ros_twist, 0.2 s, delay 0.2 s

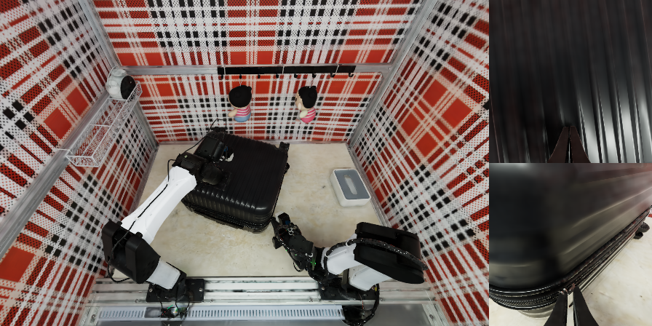R 221 -57 102, 87 43 -25, 45 -89 3, 8. L 324 136 232, 39 -25 -89, -46 -89 5, 0. Camera -121 55 878, 64 0 -77, -1 -100 -1

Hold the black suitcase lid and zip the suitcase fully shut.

right_twist: {linear: {x: 0.019, y: -0.025, z: 0.008}, angular: {x: -0.04, y: 0.10, z: 0.30}}
right_gripper: {position: 0.000}
left_twist: {linear: {x: 0.000, y: 0.000, z: 0.000}, angular: {x: -0.02, y: -0.01, z: 0.00}}
left_gripper: {position: 0.001}
